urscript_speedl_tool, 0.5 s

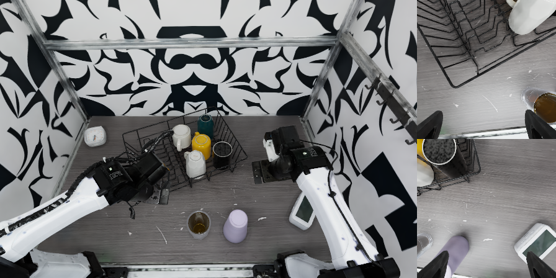R 199 656 389, -7 91 41, 98 0 18, 94. L -183 683 335, 4 92 40, 100 0 -10, 93. Camera 889, 0 78 63, 100 0 0

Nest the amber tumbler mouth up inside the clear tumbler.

speedl(in_tool([0.000, 0.000, 0.000, 0.00, 0.00, 0.00]), a=5) # right
rq_move(4) # right
speedl(in_tool([0.036, -0.115, -0.017, -0.04, 0.03, 0.09]), a=5) # left
rq_move(6) # left
